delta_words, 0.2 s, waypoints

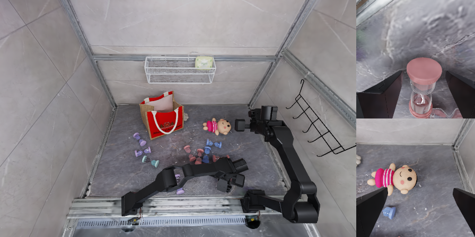R 389 614 479, 2 67 74, 100 -1 -1, 86. L 289 851 264, 30 95 12, -88 23 42, 56. Camera 885, 1 77 64, 100 -2 0

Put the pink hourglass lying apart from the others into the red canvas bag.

R tipaway 0 L down 1 tipaway 0 close 11
